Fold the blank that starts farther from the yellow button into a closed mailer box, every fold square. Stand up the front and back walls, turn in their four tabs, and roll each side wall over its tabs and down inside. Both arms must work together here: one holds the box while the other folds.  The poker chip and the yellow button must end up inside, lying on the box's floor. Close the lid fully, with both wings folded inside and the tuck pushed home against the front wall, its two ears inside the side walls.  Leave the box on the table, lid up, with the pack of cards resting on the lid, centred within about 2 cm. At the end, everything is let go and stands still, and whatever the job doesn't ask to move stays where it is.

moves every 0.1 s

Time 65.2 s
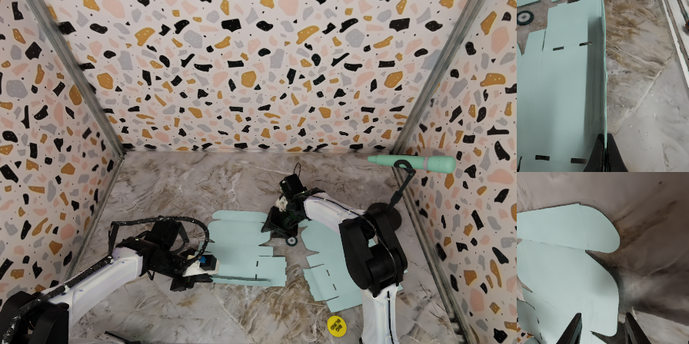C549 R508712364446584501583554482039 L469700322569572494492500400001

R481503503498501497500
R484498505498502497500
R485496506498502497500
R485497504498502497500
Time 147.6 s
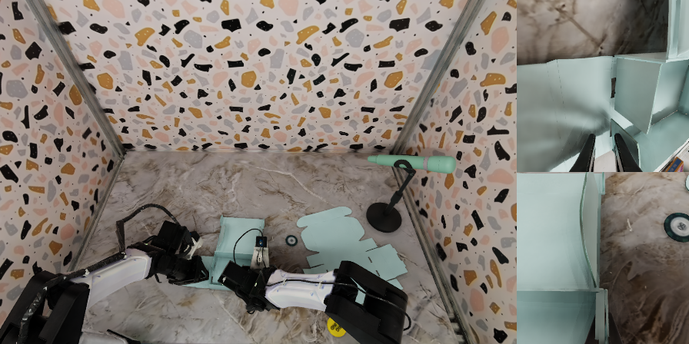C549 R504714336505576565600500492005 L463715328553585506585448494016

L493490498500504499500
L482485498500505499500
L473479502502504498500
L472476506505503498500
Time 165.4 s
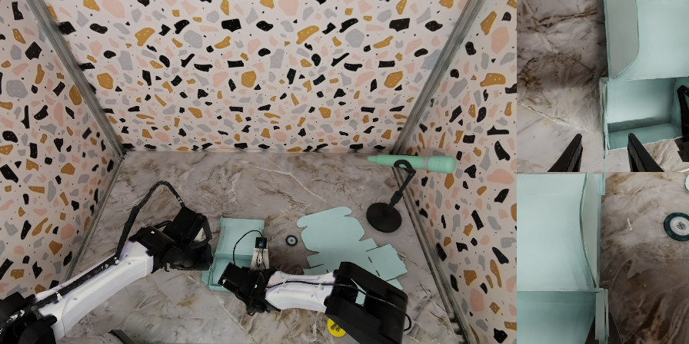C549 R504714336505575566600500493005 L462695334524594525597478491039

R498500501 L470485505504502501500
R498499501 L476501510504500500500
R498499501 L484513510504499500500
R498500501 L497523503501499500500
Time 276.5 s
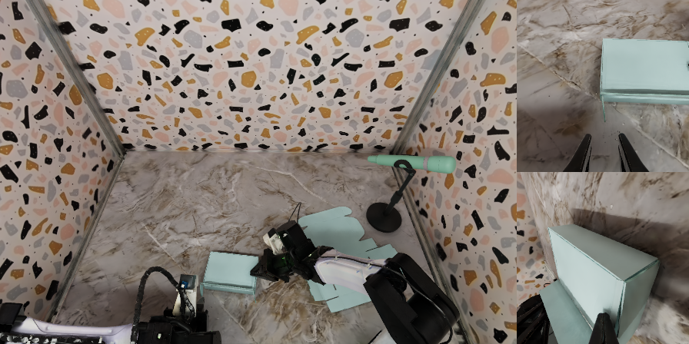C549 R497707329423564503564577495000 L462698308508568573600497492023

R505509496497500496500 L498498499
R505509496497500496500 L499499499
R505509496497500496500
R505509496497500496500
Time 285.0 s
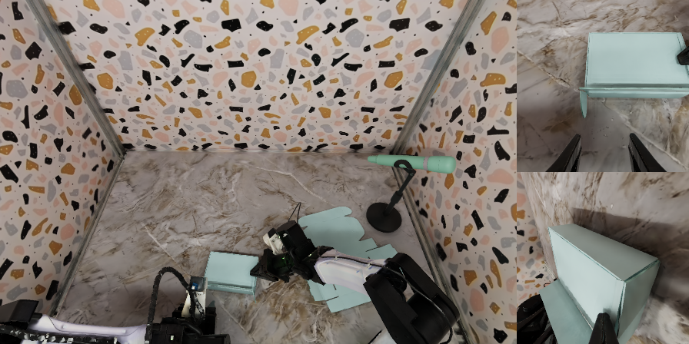C549 R497707329423564502564577495000 L468699306508570571599500489041

R505509496497501496500 L539492497504503498500
R505509496497501496500 L543492498504504499500
R505509496497501496500 L543493498504504499500
R505509496497500496500 L540493499504504499500
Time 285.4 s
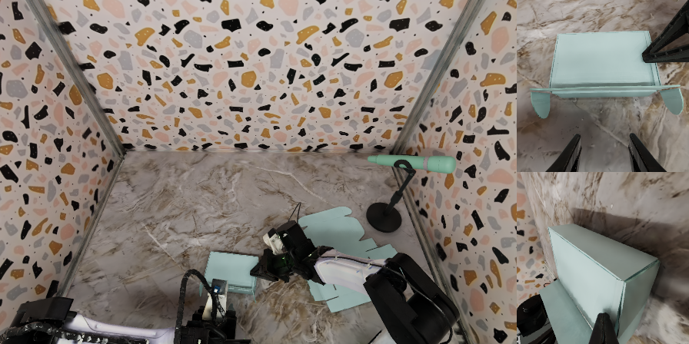C549 R497707329423564502564577495000 L480699304509570571599501486041

R505509496497501496500 L534493499504504499500
R505510496497501496500 L530493499504504500500
R505509496497501496500 L526494499504504500500
R505509496497501496500 L521494499504504500500
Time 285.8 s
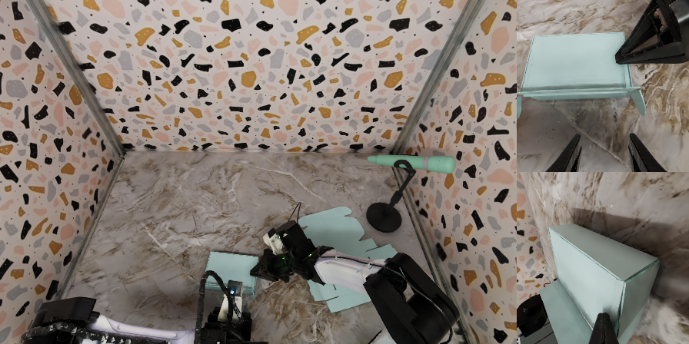C549 R497707329423564502564577495000 L488699304511570570599501484041

R505509496497501496500 L517494499504503501500
R505509496497501496500 L514494499504503500500
R505509496497501496500 L514494499504503500500
R505509496497501496500 L512495499504503501500
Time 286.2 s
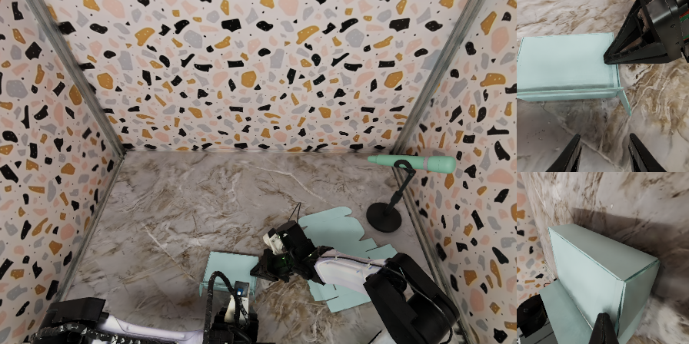C549 R497707329423564502564577495000 L492699303511570570599501483041

R505509496497501496500 L513495499504502501500
R505509496497501496500 L513495499504502500500
R505509496497501496500 L509495499504502500500
R505509496497501496500 L506494500504502500500
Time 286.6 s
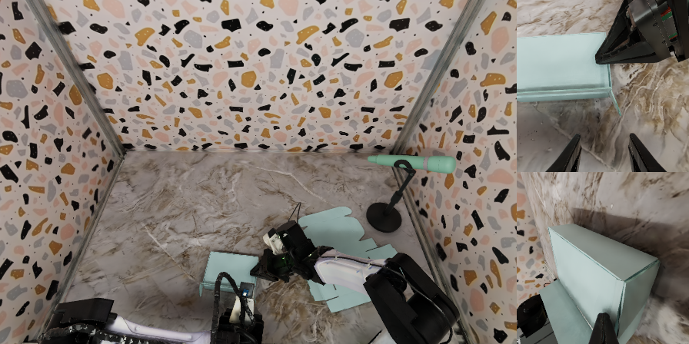C549 R497707329423564502564577495000 L495699303512570570598501483041

R505509496497501496500 L505494500504502500500
R505509496497501496500 L505494500504502500500
R505509496497501496500 L504494500504502500500
R505509496497501496500 L504494500504502500500
R505509496497501496500 L503495500504501500500
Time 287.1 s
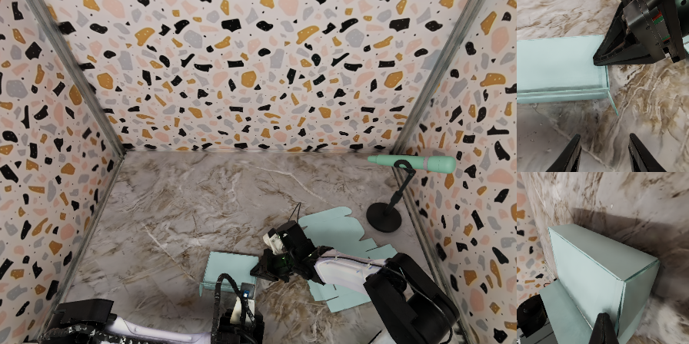C549 R497707329423564502564577495000 L495698303512569571598501482041

R505509496497501496500 L502497501
R505509496497501496500
R505510496497501496500
R505509496497501496500
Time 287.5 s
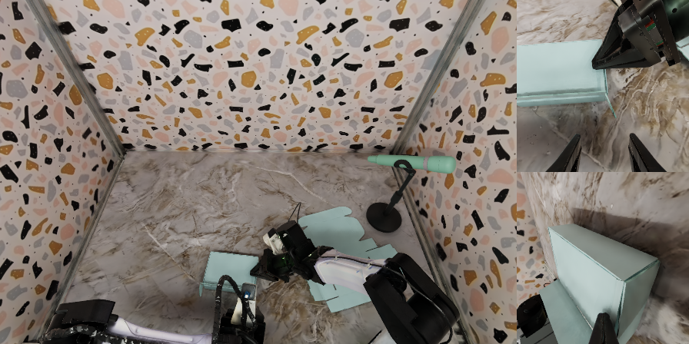C549 R497707329423564502564577495000 L496698303513567573598502481041

R505509496497501496500
R505509496497501496500
R505509496497501496500 L505503503499502499500
R505509496497501496500 L510506506499504498500
R505509496497501496500 L510511511499504499500
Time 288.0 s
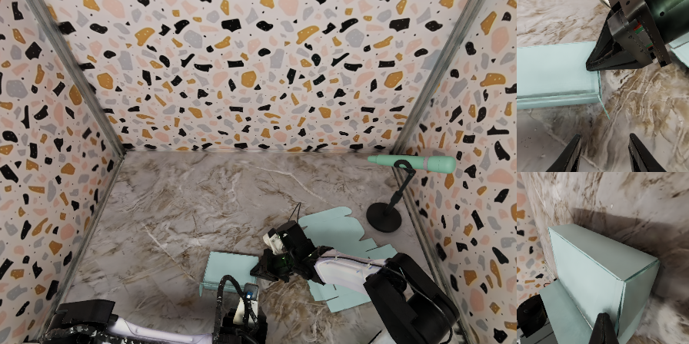C549 R497707329423564502564577495000 L498697303516567573598500479041

R505509496497501496500 L506516515499503500500
R505509496497501496500 L500517513499502502500
R505509496497501496500 L499517511498503502500
R505509496497501496500 L501515509498503501500
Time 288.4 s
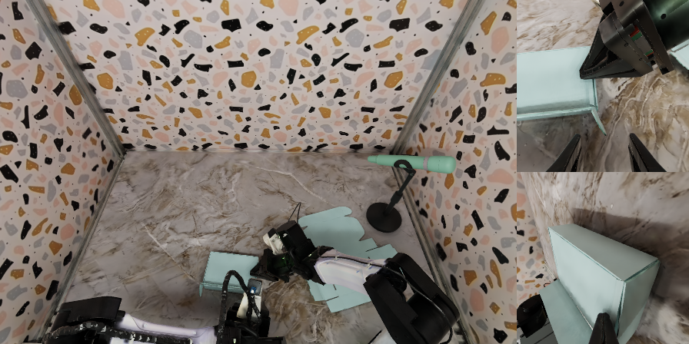C549 R497707329423564502564577495000 L500700307517565574597501477041

R505509496497501496500 L500515510498502501500
R505509496497501496500 L500515508497502501500
R505509496497501496500 L499513505497502500500
R505509496497501496500 L496513503496501501500
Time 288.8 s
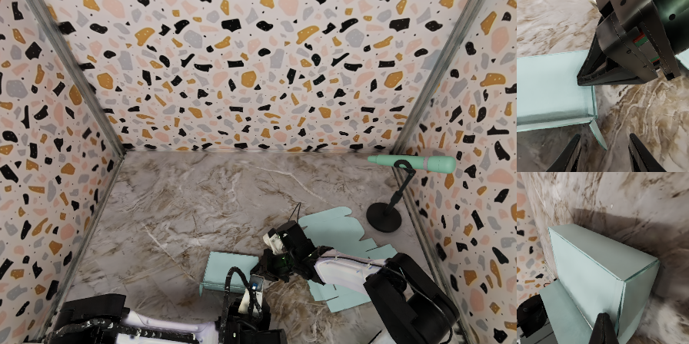C549 R497707329423564502564577495000 L500702310518565574597501476041

R505509496497501496500 L494513503496500501500
R505509496497501496500 L492514503496499502500
R505509496497501496500 L491514503496499502500
R505509496497501496500 L492513501496499502500
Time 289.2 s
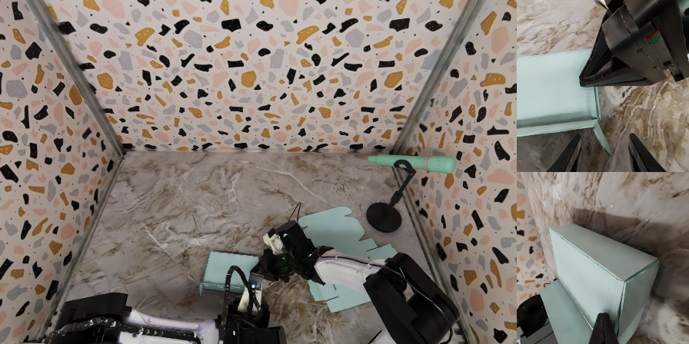C549 R497707329423564502564577495000 L499703311516565574597502476041

R505510496497501496500 L494511500496500501500
R505510496497501496500 L495510500496500501500
R505509496497501496500 L495510500496500501500
R505509496497501496500 L495510500496500501500
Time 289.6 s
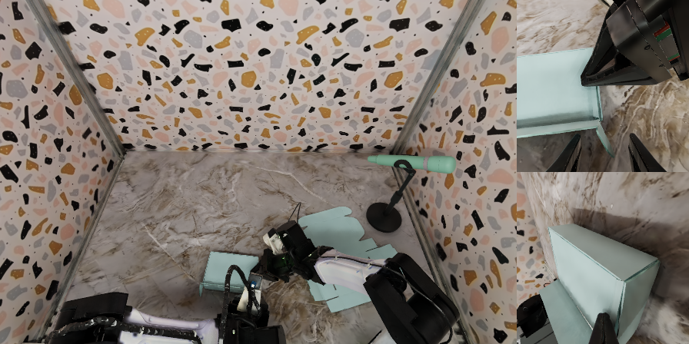C549 R497707329423564502564577495000 L499704311516566573597503477041

R505509496497501496500 L496508499497500501500
R505509496497501496500 L499505498
R505509496497501496500 L500502499
R505509496497500496500
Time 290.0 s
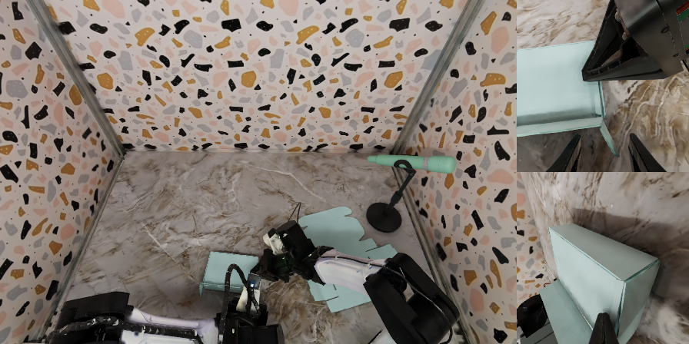C549 R497707329423564502564577495000 L498706311515568572597503476041

R505510496497501496500
R505509496497501496500 L500500500500500500460
R505510496497501496500 L500500500500500500460
R505509496497501496500 L500500500500500500480
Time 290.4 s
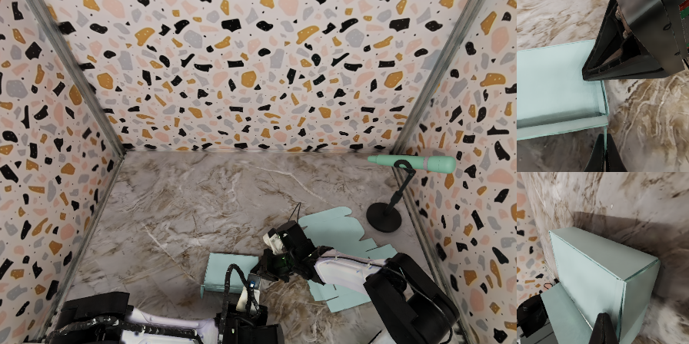C549 R497707329423564502564577495000 L498706311515568572597503476000

R505509496497501496500 L500499500
R505509496497501496500
R505509496497501496500
R505509496497500496500
R505509496497500496500
R505509496497501497500
R504509496497501497500
R505509496497500497500
R505509496497501496500
R505509496497501496500
R505509496497501496500
R505509496497500496500
R505509496497501496500
R505509496497501496500 L500500500500500500530
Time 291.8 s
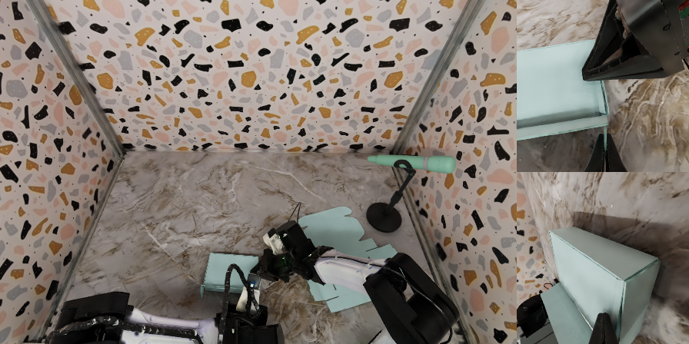C549 R497707329423564502564577495000 L498706311515568572597503476005

R505509496497501497500 L500499500500500500530
R505509496497501497500 L500499500500500500520
R505509496497500496500
R505509496497500496500
R505509496497501496500
R505509496497501497500
R504509496497501497500
R505509496497501496500
R505509496497501496500
R505509496497501496500
R505509496497501496500
R505509496497501496500
R505509496497501496500
R505509496497500496500 L496499501501492498500
